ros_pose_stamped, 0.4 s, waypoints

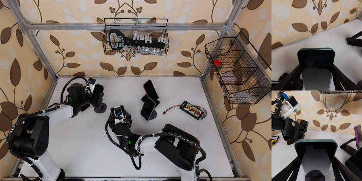R 330 41 144, 95 26 -16, 27 -96 2, 71. L 482 181 136, 78 -38 -50, -46 -89 -3, 71. Camera -113 -57 884, 63 0 -78, 0 -100 0
right_pose: {position: {x: 0.3304, y: 0.0410, z: 0.1443}, orientation: {x: -0.755, y: -0.110, z: -0.642, w: 0.079}}
right_gripper: {position: 0.0710}
left_pose: {position: {x: 0.4819, y: 0.1810, z: 0.1360}, orientation: {x: 0.839, y: -0.213, z: 0.490, w: 0.104}}
left_gripper: {position: 0.0705}

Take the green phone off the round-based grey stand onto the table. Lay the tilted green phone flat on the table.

right_pose: {position: {x: 0.3081, y: 0.0052, z: 0.1867}, orientation: {x: -0.768, y: -0.169, z: -0.612, w: 0.082}}
right_gripper: {position: 0.0579}
left_pose: {position: {x: 0.4480, y: 0.1599, z: 0.1712}, orientation: {x: 0.852, y: -0.251, z: 0.449, w: 0.099}}
left_gripper: {position: 0.0578}
